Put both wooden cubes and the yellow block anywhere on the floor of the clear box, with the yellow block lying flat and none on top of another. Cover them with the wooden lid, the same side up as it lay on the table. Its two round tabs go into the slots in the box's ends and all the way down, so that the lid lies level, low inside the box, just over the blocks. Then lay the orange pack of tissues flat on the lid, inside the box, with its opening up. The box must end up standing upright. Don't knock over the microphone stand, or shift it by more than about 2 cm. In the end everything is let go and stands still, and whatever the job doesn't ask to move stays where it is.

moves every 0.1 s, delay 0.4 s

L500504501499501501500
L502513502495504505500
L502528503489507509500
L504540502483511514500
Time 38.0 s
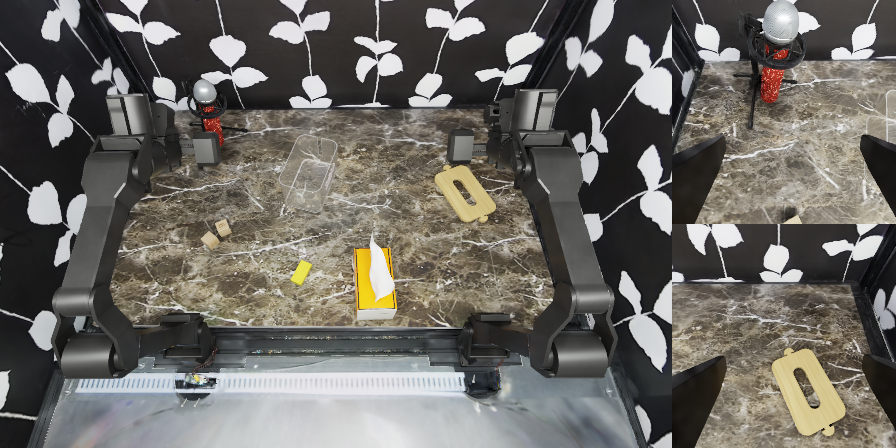C561 R574645377503562578600498498087 L419645376500563578600500500087

L504550501479515517500
L505557498476520518500
L504560493474523518500
L505560487472526518500
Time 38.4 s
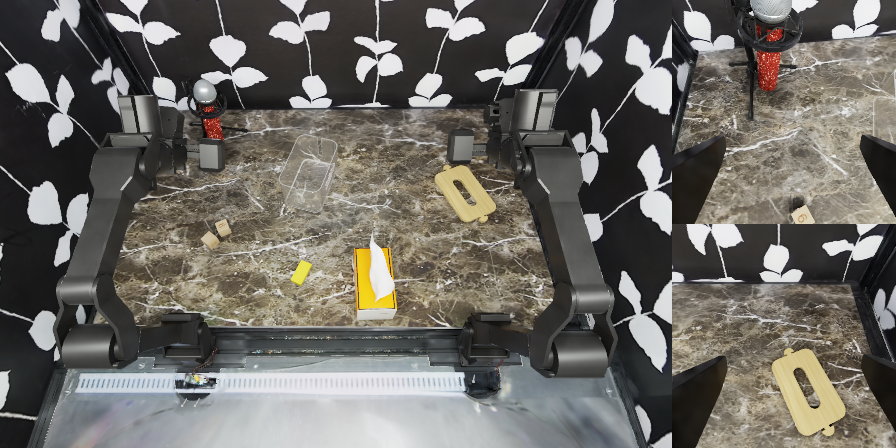C561 R574645377503562578600498498086 L420655377499573569599510490087

L504558483471528517500
L503553480472528514500
L503546479474527511500
L502539478476525509500
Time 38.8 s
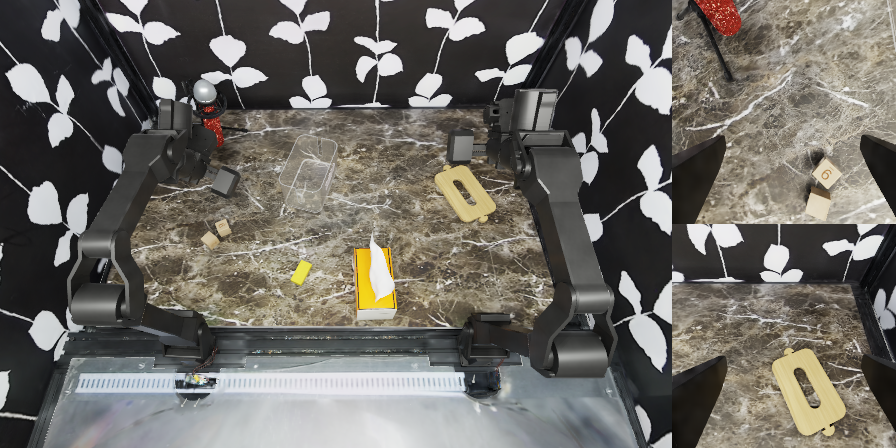C561 R574645377503562578600498498086 L422678375496592539586524454087

L500531481479521507500
L500522485484516504500
L500512491491509502500
L500504497497503501500
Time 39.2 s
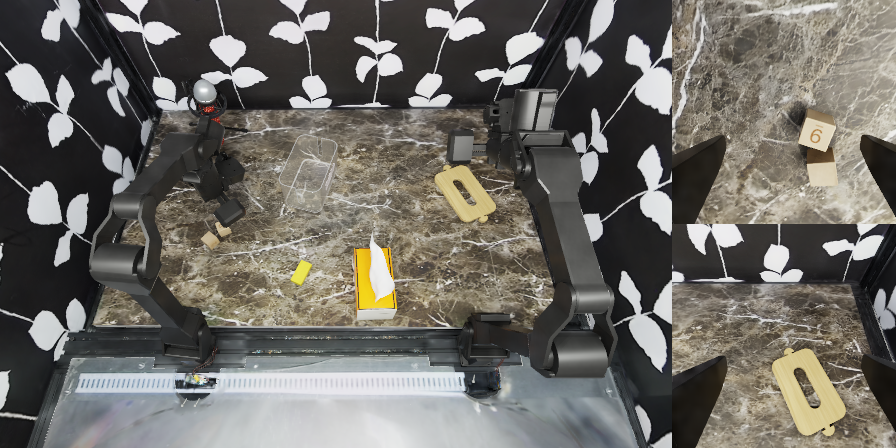C561 R574645377503562578600498498086 L423697367488599506558512419087

hold
hold
hold
hold
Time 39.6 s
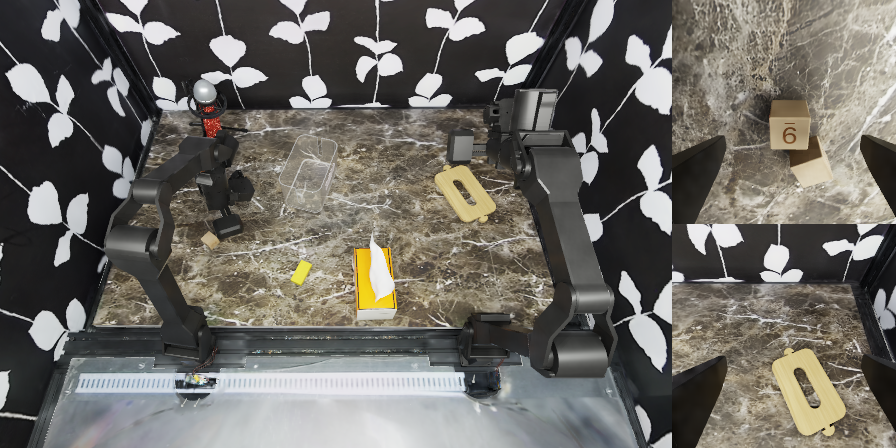C561 R574645377503562578600498498086 L423703363484599493545501411087

L499502500500500500460
L499505499499500500460
L499506500500501500474
L499506500
L499505500500500500509
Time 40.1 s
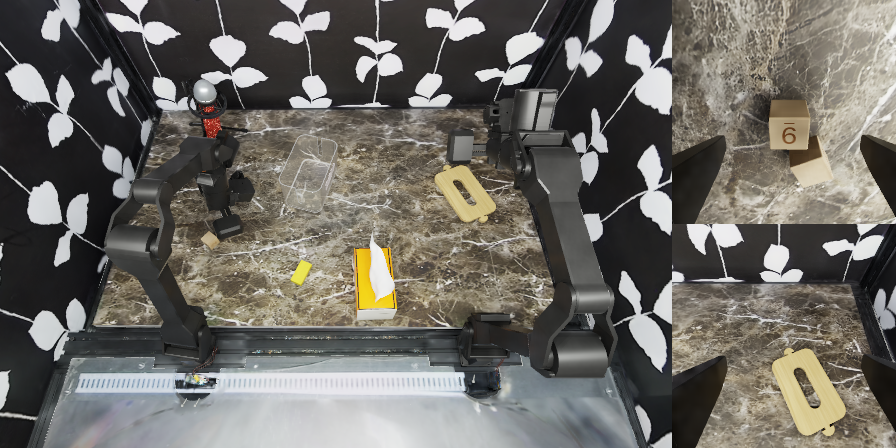C561 R574645377503562578600498498086 L423703363484598493545501411079

L499504500
L499505500
L499504500
L499504501
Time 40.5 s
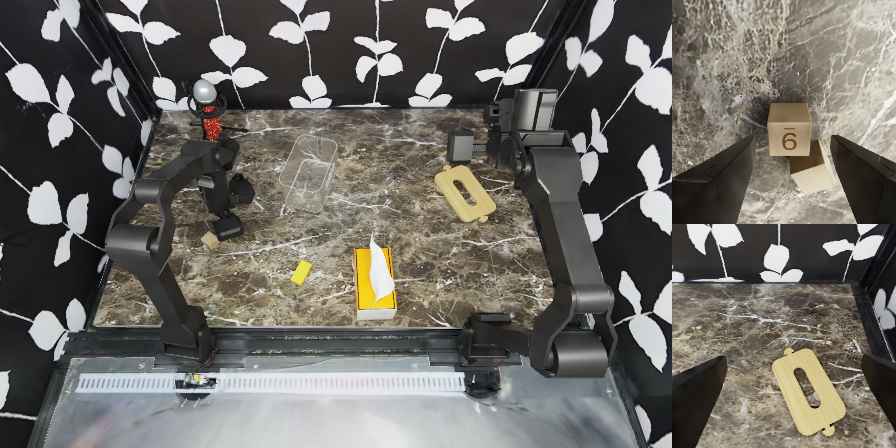C561 R574645377503562578600498498086 L423705363484598493544500410045

L498505500
L498505500
L499505500
L499504501
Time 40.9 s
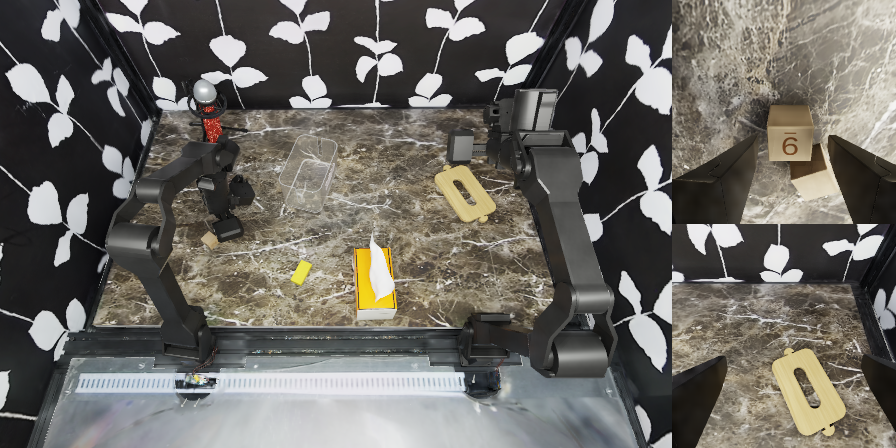C561 R574645377503562578600498498086 L422707363484598492545500411045

L499503501
L500502500
hold
hold
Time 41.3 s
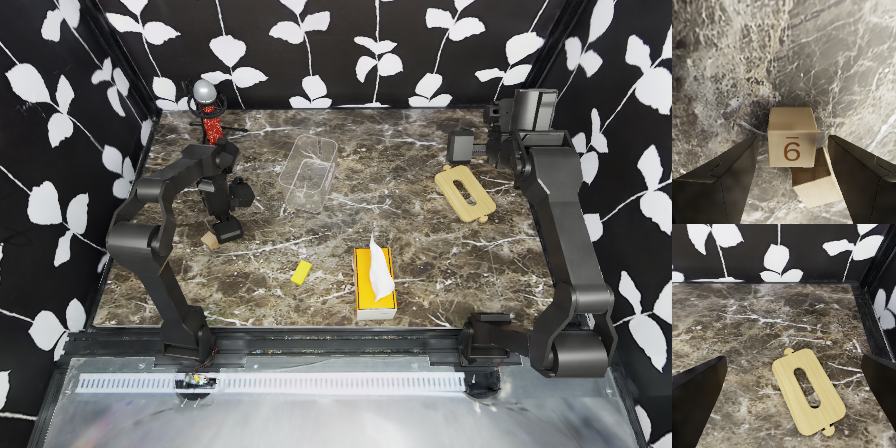C561 R574645377503562578600498498086 L422709363484598492545500411045

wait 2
L500500500500500500460
L500500499500500500460
L500500499500501500470
L499500500500500500476
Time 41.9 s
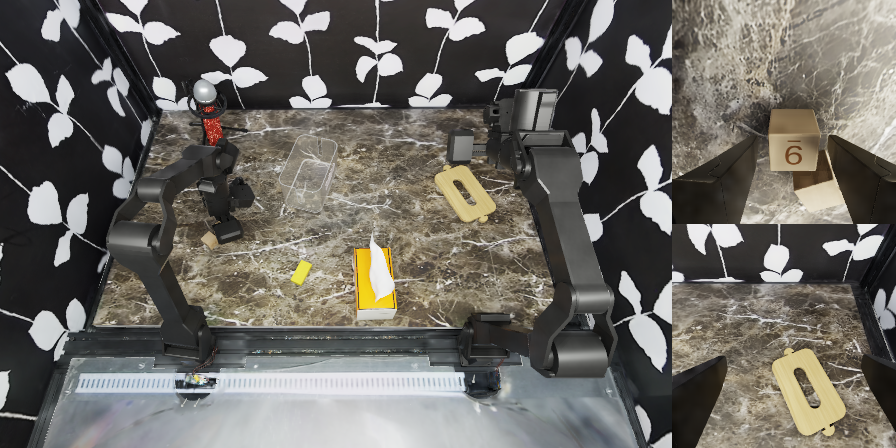C561 R574645377503562578600498498086 L422709363484598492545500411045

L500500500500500500476
L500500500500500500476
L500495500
L500490500
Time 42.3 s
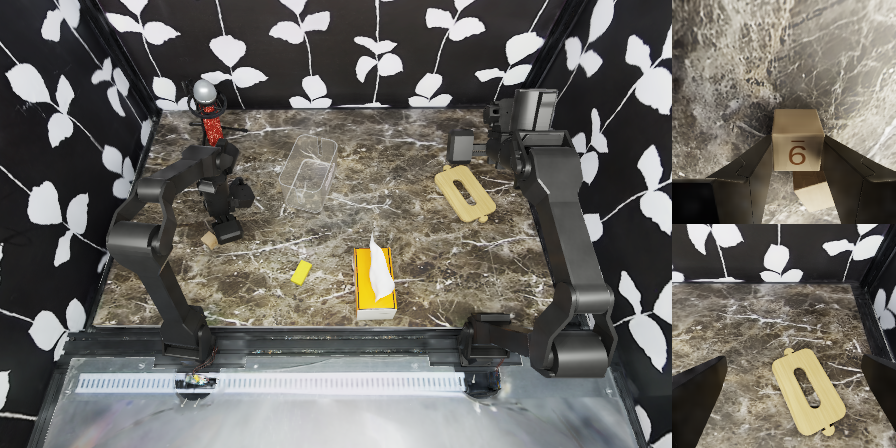C561 R574645377503562578600498498086 L422709363484598493544500410025

L500486501
L500485500
L500490500
L500496500
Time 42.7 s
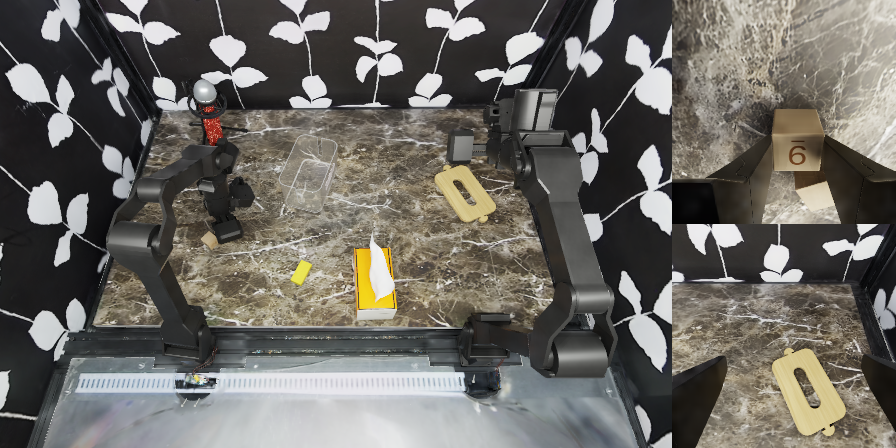C561 R574645377503562578600498498086 L422708363484598493544501410025

hold
hold
L514499505500508500490
L545499514500526500490
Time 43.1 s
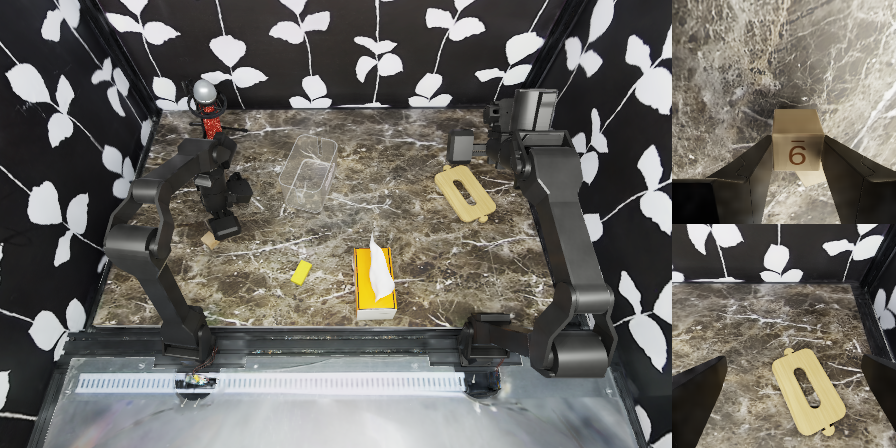C561 R574645377503562578600498498086 L422704363484598492544500410025

L572498517500540500490
L565499510500535500490
L532500503500517500490
L506500501
hold
